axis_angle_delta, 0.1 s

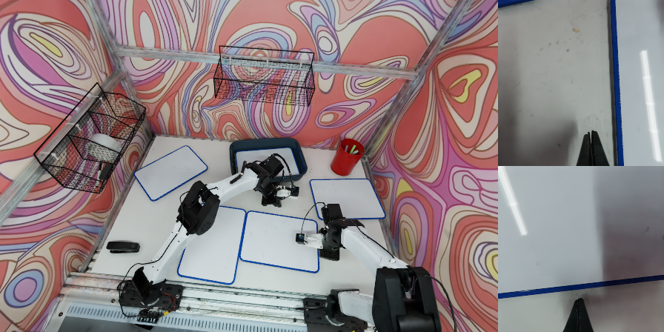R 200 -291 21, 9 -6 -99, 99 -12 10, 0. L 367 -115 37, -4 -50 -86, -100 8 1, 0. Camera -116 -9 881, 63 3 -78, 8 -100 3

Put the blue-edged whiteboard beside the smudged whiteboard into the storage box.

right position: 0.5 -0.1 1.4; rotation: 0.18 -0.88 0.45 0.7
